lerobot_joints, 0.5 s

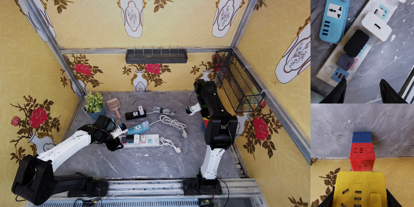R joints -1 111 105 -84 26 -88, 365 -384 189, 0 -43 -90, 100 -5 2, 59. L joints -20 74 45 -42 22 30, 225 156 100, 14 -44 -89, -82 -56 14, 54. Camera -134 -62 882, 65 0 -76, -1 -100 -1
{"right_j1.pos": -0.6, "right_j2.pos": 111.3, "right_j3.pos": 105.4, "right_j4.pos": -84.0, "right_j5.pos": 25.6, "right_j6.pos": -88.1, "right_grip.pos": 64, "left_j1.pos": -20.1, "left_j2.pos": 74.3, "left_j3.pos": 44.5, "left_j4.pos": -42.2, "left_j5.pos": 21.8, "left_j6.pos": 30.5, "left_grip.pos": 58}

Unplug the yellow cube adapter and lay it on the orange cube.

{"right_j1.pos": -2.4, "right_j2.pos": 113.2, "right_j3.pos": 99.9, "right_j4.pos": -77.8, "right_j5.pos": 34.4, "right_j6.pos": -90.1, "right_grip.pos": 20, "left_j1.pos": -16.1, "left_j2.pos": 82.0, "left_j3.pos": 52.1, "left_j4.pos": -44.0, "left_j5.pos": 30.6, "left_j6.pos": 54.4, "left_grip.pos": 58}
